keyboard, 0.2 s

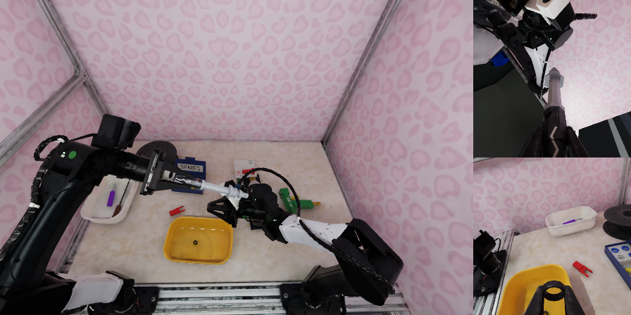R -64 627 332, -98 15 14, 17 20 97, 20. L -106 408 285, 95 29 -9, 24 -56 79, 22. Camera 828, 2 75 66, 100 -3 0

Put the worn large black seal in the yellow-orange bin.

R> a17 f48 s18 i3 q4 l10 x20 L> w1 x22
